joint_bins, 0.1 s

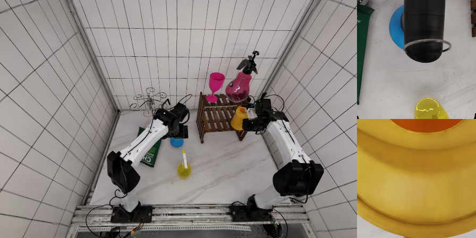R joints -4 93 91 -60 -2 -4, 393 -323 232, 47 0 -88, 1 -100 1, 24. L joints -37 102 106 -75 -7 -35, 332 86 238, 34 -10 -94, -2 -99 10, 92. Camera -117 84 894, 65 -2 -76, -1 -100 2

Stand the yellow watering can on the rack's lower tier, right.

128 128 128 128 128 128 172 128 128 128 128 128 128 255
